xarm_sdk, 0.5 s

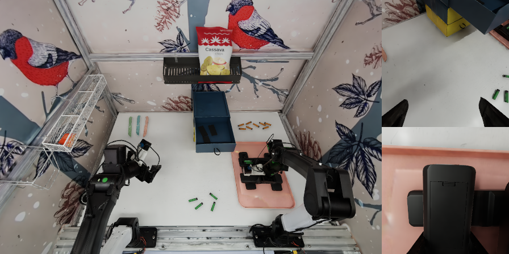R 251 -272 36, 2 28 -96, 100 1 2, 48. L 243 228 218, 62 -44 -64, -57 -82 1, 89. Camera -116 53 880, 64 1 -77, 0 -100 -1
right.set_servo_cartesian([251.0, -272.0, 36.2, 178.7, -16.4, 90.8])
right.set_gripper_position(427)
left.set_servo_cartesian([243.1, 227.6, 217.6, 179.3, -49.8, -34.6])
left.set_gripper_position(794)

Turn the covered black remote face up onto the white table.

right.set_servo_cartesian([250.1, -249.4, 112.2, 180.9, -25.3, 81.7])
right.set_gripper_position(264)
left.set_servo_cartesian([228.3, 194.0, 224.5, 157.8, -54.1, -21.1])
left.set_gripper_position(799)
